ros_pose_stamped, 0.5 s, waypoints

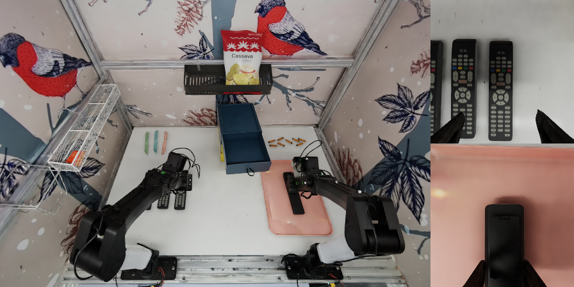R 335 -305 41, 46 2 -89, 1 -100 -2, 42. L 307 218 106, 45 1 -89, 0 -100 -1, 80. Camera -116 53 880, 64 1 -77, 0 -100 -1
right_pose: {position: {x: 0.3349, y: -0.3048, z: 0.0407}, orientation: {x: -0.971, y: -0.005, z: -0.238, w: 0.009}}
right_gripper: {position: 0.0422}
left_pose: {position: {x: 0.3068, y: 0.2178, z: 0.1057}, orientation: {x: -0.972, y: 0.000, z: -0.234, w: 0.003}}
left_gripper: {position: 0.0797}

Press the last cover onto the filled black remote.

right_pose: {position: {x: 0.3414, y: -0.3056, z: 0.0566}, orientation: {x: -0.981, y: -0.006, z: -0.195, w: 0.006}}
right_gripper: {position: 0.0415}
left_pose: {position: {x: 0.3069, y: 0.2179, z: 0.1056}, orientation: {x: -0.972, y: 0.000, z: -0.234, w: 0.003}}
